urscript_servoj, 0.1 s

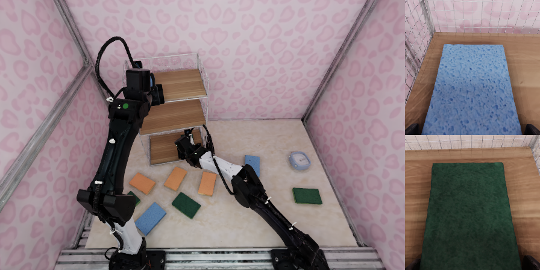R joints 46 160 141 -27 28 25, 519 129 27, 75 12 -65, 16 -99 0, 79. L joints -11 102 126 -51 -19 -10, 488 269 428, 88 17 -44, 19 -98 0, 84. Camera -113 57 894, 64 0 -77, -1 -100 -1
servoj([0.8115, 2.7910, 2.4632, -0.4767, 0.4866, 0.4440]) # right
rq_move(40) # right
servoj([-0.1870, 1.7868, 2.2031, -0.8822, -0.3354, -0.1690]) # left
rq_move(25) # left

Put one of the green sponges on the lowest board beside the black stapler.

servoj([0.8386, 2.6740, 2.2898, -0.4408, 0.4985, 0.4674]) # right
rq_move(37) # right
servoj([-0.1868, 1.7858, 2.2143, -0.8841, -0.3351, -0.1689]) # left
rq_move(23) # left
